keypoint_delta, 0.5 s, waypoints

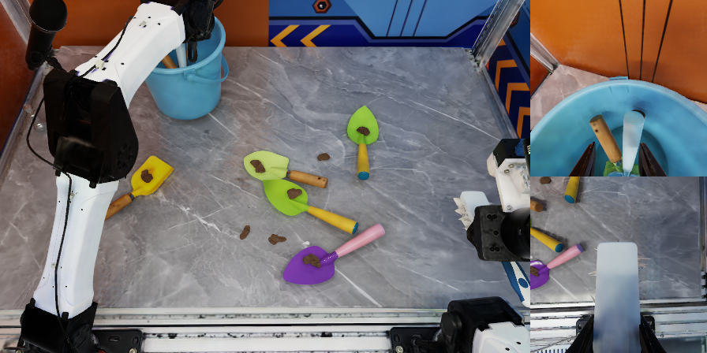R 310 509 237, 4 91 41, 100 -4 -2, 32. L -190 530 718, -41 59 70, 91 16 39, 38. Camera 720, 0 84 55, 100 0 0

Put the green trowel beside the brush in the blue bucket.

R500500500532499499468501501 L525459465509497506500498504
